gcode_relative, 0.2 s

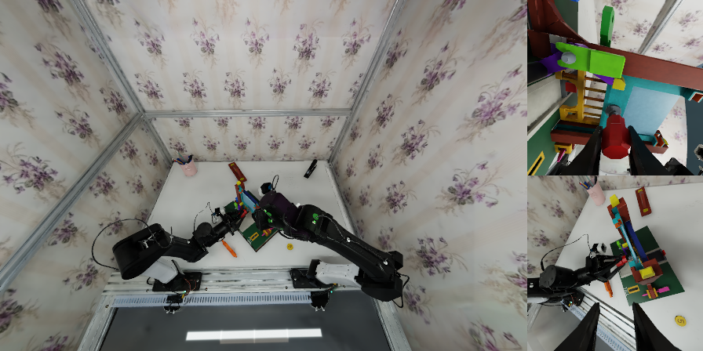R 167 -60 307, 50 51 -70, 38 -85 -36, 36. L 247 24 159, 65 -76 0, 15 13 98, 27. Camera -128 -71 883, 65 -1 -76, -2 -100 0

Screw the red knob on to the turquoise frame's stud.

T1 G91 G1 X-0.4 Y0.4 Z1.2 A0.2 B-0.1 C0.1 S36.1
T2 G91 G1 X0.0 Y-0.1 Z-0.6 A0.0 B0.0 C0.0 S0.0
